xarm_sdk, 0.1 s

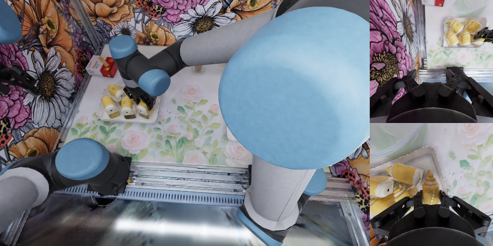R 278 207 82, 0 0 -100, -34 -94 0, 45. L 160 503 290, 0 0 -100, -1 -100 0, 85. Camera -120 10 689, 47 3 -88, 7 -100 0
right.set_servo_cartesian([277.7, 207.3, 81.7, 179.9, 0.2, -19.9])
right.set_gripper_position(446)
left.set_servo_cartesian([160.2, 503.2, 290.1, -180.0, 0.1, -0.3])
left.set_gripper_position(848)

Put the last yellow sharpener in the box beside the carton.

right.set_servo_cartesian([276.7, 206.3, 77.8, 179.9, 0.2, -19.6])
right.set_gripper_position(42)
left.set_servo_cartesian([160.2, 503.2, 290.1, -180.0, 0.2, -0.4])
left.set_gripper_position(850)
